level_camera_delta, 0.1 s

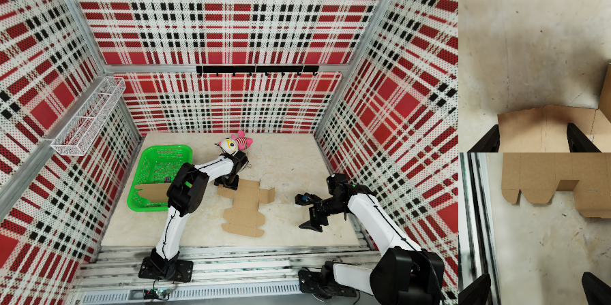R 305 727 306, -57 82 8, 16 1 99, 86. L -4 834 504, -13 98 17, 97 16 -16, 63. Camera 855, 1 75 66, 100 -2 0

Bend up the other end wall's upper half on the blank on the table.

R500500500500500500501 L494490495506498543491
